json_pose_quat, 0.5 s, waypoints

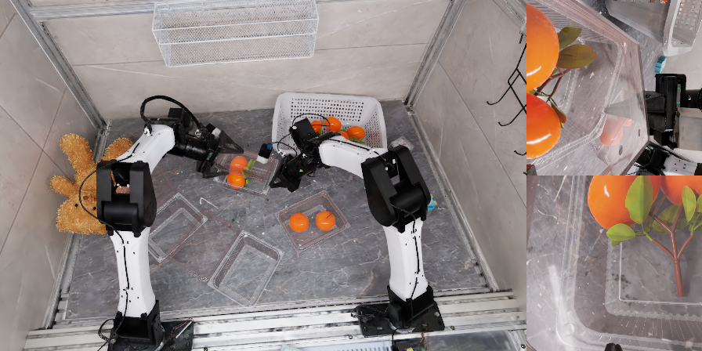R 390 -28 60, 1 66 -75, 90 -33 -27, 0. L 437 90 128, -6 -86 -51, 10 -51 85, 92. Camera -126 24 889, 55 -2 -83, -7 -100 -2
{"right": {"position": [0.390, -0.028, 0.060], "rotation": [0.295, -0.791, -0.500, -0.192], "gripper": 0.000}, "left": {"position": [0.437, 0.090, 0.128], "rotation": [0.495, 0.867, 0.030, -0.049], "gripper": 0.092}}

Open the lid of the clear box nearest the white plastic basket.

{"right": {"position": [0.376, -0.034, 0.052], "rotation": [0.298, -0.803, -0.492, -0.159]}, "left": {"position": [0.426, 0.104, 0.111], "rotation": [0.478, 0.869, -0.123, 0.044]}}
